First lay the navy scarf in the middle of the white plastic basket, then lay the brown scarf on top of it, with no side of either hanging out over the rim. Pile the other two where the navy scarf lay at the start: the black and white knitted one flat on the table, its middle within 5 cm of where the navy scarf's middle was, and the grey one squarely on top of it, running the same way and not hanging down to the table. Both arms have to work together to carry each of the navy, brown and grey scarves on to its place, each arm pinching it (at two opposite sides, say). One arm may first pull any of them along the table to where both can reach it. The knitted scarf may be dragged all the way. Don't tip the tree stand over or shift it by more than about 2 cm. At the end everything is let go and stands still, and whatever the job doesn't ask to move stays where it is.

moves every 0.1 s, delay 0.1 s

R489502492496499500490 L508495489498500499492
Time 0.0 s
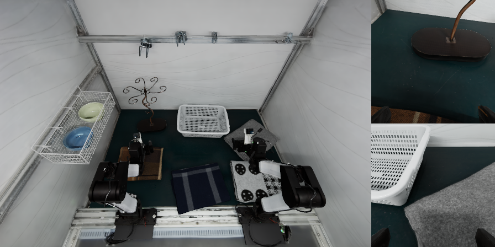C550 R589697387485541590599508513089 L435704382487542590598494517089

R478504483492498500490 L517490478496500498492
R462504465486496500476 L531484458493500496480
R453505451480496501481 L540483443490499494484
R455510438475497500479 L542495431485497494476
R461518431470499499488 L539509425480495494484
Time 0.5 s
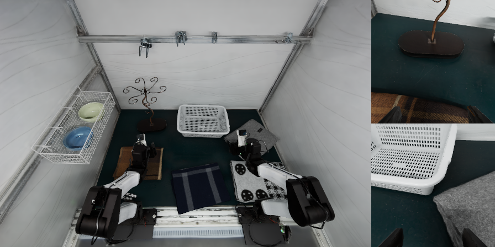C550 R576694380478546586598509520062 L446695374493542591599491512067

R470522427468500498494 L534525422476493496491
R475520425469501497500 L530529421475491498500
R484524422470501497500 L526525424479489499500
R489527420470502496500 L523518428483487499500
R499530430473503496500 L519520432486485499500
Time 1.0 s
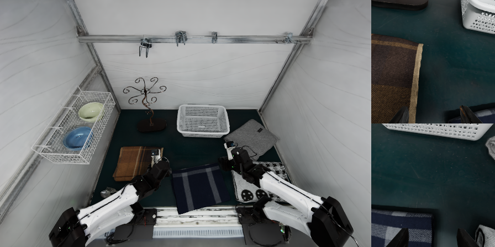C550 R557698352469570564595516528051 L471696345507560580598483505052

R504531440477503496500 L517522436488483499500
R510526458483504496500 L512523447491483498500
R512523468486504497500 L508519458494484496500
R511516480491504497500 L502511474498485495500
R508510487494503498500 L501507484499488496500
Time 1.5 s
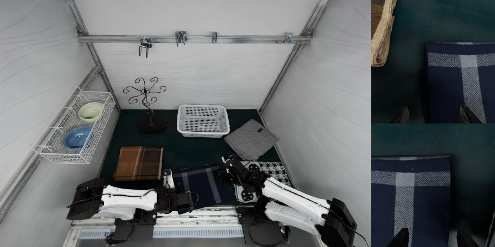C550 R555707331470585544595521524051 L488707317506575566597482513052

R505506491496502498500 L497502493500491499500
R505505494497501498500 L495498498501494500500
R505505494497501498500 L493497500501496502500
R505505495498500498500 L492497500501498504500
R505504495 L492497501501499504500
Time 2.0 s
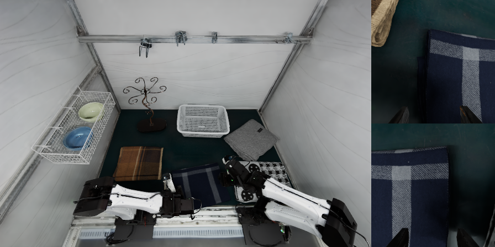C550 R555708330471586542595521522051 L489709314504576565595476522052

R504503497 L493497501502500505500
R502501498 L494498501502500504500
L495498501502500503500
L496498502
L498498502
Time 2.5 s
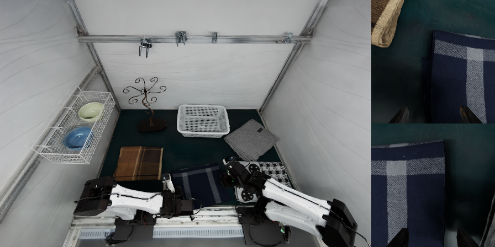C550 R557709329472587541596520522051 L488709313502576565595479522052

L500498502
hold
hold
hold
hold
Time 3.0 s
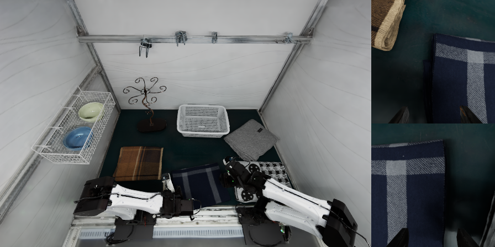C550 R557709328473587541596520522051 L487708314501575566595480522052

hold
R501512500500502500500 L502513502499501500500
R502525499 L502526504499503500500
R502532500 L501534503
R498529503 L499536502
R493516508503502503500 L503526501
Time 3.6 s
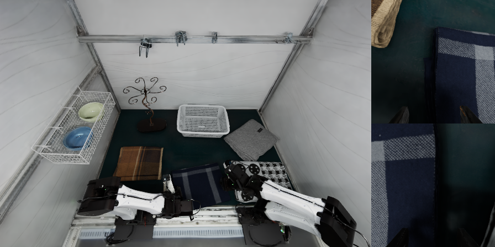C550 R559718326475589538596518521051 L487715314501575566596481520052

R493510508504502503500 L505519501499500497500
R495507508503502503481 L503513501499500497481
R498508506502501502481 L500513500499500498481
R504510505501502500473 L495513498498500499473
R509511503500502498482 L490515497497500501482
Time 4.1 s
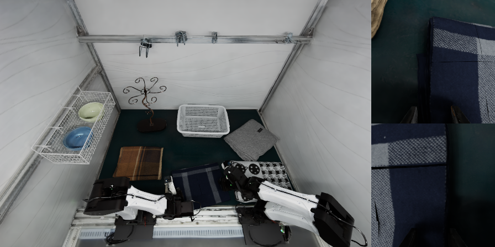C550 R556720328469586541595524522030 L489719315504573568595477519030

R511512502500502496474 L488515497496500503475
R508512500500501496481 L492512497496500502482
R508511497500500496491 L493513497496500501491
R506510497499499496492 L494513497496500502492
R506510497499499496492 L493513497496500502492
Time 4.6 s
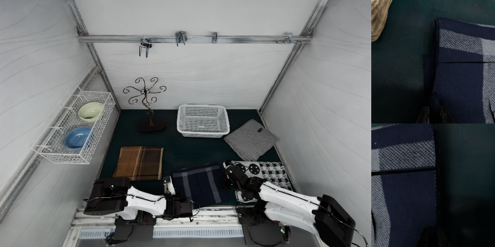C550 R557719329470585543595524519009 L488719315503573569596478519010

R506510497499499496492 L494512497496500502492
R506510497499499496492 L493512497496500502492
R506510497499498496492 L494512497496501502492
R506510497499498496492 L494512496496501502492
R506510497498498496492 L494513497496501502492
R506510496498498496492 L493512497496501502492
R505510496498498496492 L493513496496501502492
R505510496498498496492 L493513496496501502492
R505510496498498496492 L493512497496501502492
R503498497498498496492 L497500498495501502492
R501486498498498496492 L501488500495501502492
R500481497498498495492 L504483500495501502492
R499480497498498495492 L505481500496501502492
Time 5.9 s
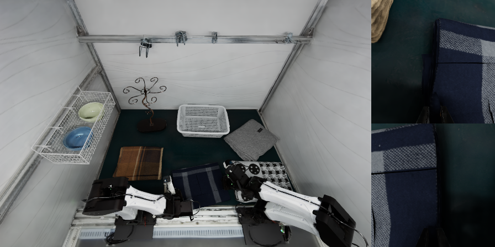C550 R558718329472586543596522518009 L488717316503574568596478520009

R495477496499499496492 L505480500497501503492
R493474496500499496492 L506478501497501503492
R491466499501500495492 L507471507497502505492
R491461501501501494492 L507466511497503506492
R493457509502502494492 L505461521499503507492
